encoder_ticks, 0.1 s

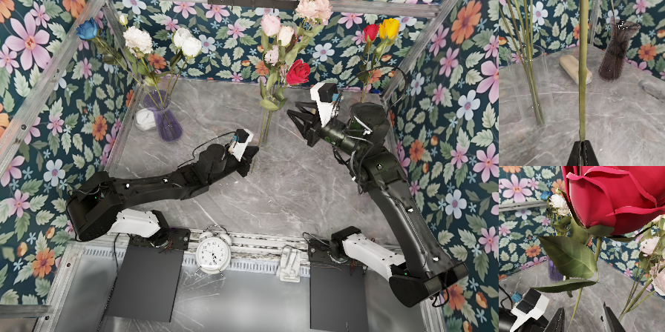R joints 27 56 68 -19 -25 -2, 259 -94 423, 61 78 -12, 79 -62 -1, 31. L joints -50 72 32 25 -5 -8, 264 4 206, 68 -69 -25, -69 -72 10, 4. Camera -183 -6 946, 46 3 -89, 8 -100 1
2360,2687,2819,1835,1761,2029,31,1478,2864,2417,2333,1988,1959,4

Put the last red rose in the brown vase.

2360,2687,2819,1836,1761,2029,30,1524,2902,2492,2428,2114,2032,0
